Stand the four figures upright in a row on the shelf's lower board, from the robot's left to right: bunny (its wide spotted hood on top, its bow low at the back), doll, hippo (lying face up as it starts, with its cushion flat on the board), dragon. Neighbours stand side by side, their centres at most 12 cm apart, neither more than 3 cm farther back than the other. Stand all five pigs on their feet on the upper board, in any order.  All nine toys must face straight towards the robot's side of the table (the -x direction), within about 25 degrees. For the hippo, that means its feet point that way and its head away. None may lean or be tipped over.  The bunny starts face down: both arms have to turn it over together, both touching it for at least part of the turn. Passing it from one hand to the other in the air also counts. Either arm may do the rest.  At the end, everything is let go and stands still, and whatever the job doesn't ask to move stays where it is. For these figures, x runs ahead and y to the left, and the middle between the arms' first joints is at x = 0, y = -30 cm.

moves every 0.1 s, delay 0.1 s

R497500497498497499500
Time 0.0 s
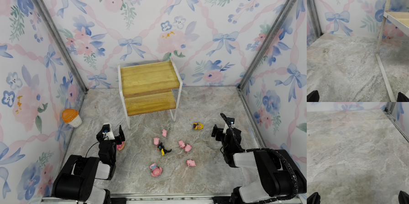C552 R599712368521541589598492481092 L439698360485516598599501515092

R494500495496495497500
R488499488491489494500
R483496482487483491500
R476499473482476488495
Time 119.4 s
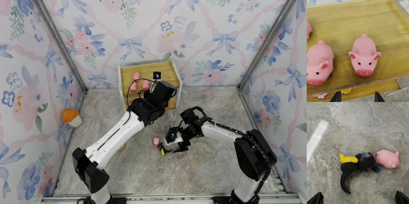C552 R520713340436576487461483591084 L499646375498552585600507498041

L494474481513510469505
L495467484517511464509
L498463486520512461507
L501464484521515461510
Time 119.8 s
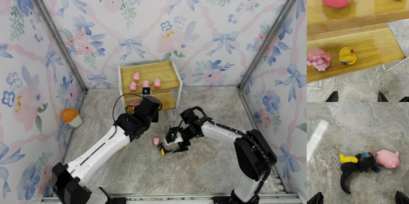C552 R520713340436576487461483591084 L491660363512560579599494490050

L502465483522517462507
L498467481523519464511
L495468479525519466508
L490470481525516470500
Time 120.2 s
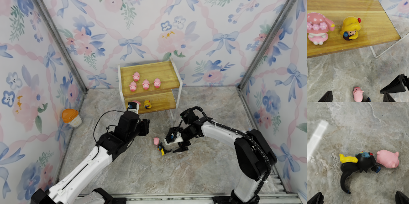C552 R520713340436576487461483591084 L483672352533557575594470481063

L487471484526513475500
L490465494526508481500
L493461501525505486500
L502450508526504490500
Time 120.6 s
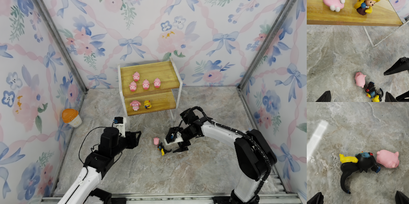C552 R520713340436576487461483591084 L474683343546551573586454477065

L505445512526503492500
L507443514525503493500
L506444514525502494500
L505445514524501494500
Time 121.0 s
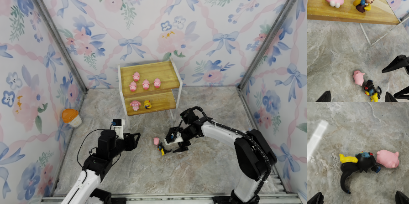C552 R520713340436576487461483591084 L474684342549548573584452475065

L504448514523501495500
L504455513520500495500
L504463512516500496500
L503469511513500497500
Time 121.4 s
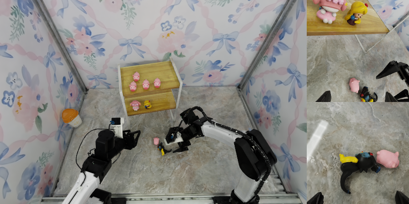C552 R520713340436576487461483591084 L474678344551539577583453469065

L502474509511500497500
L501479507509500498500
L501486505506500498500
L501492503503500499500
